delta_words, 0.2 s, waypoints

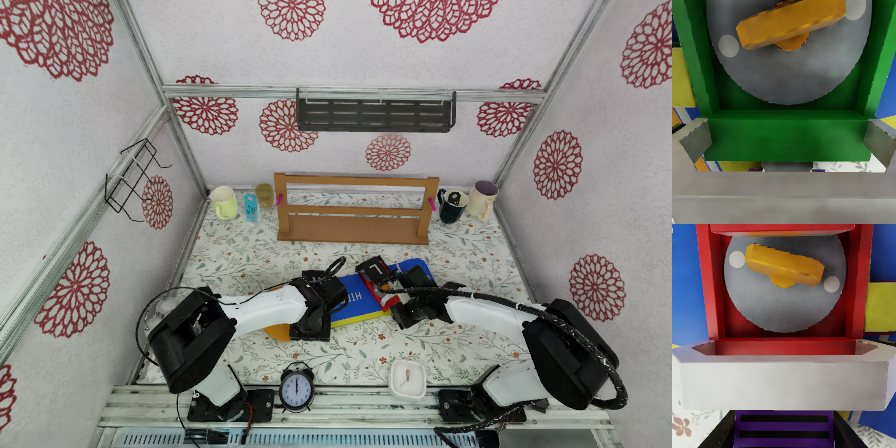R 204 848 376, -17 94 30, 88 1 47, 54. L -56 842 308, 1 100 7, 100 0 -3, 54. Camera 876, 1 77 64, 100 -1 0

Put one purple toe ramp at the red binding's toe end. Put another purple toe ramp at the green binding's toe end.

R close 25 L left 1 down 2 away 1 tipaway 0 close 25
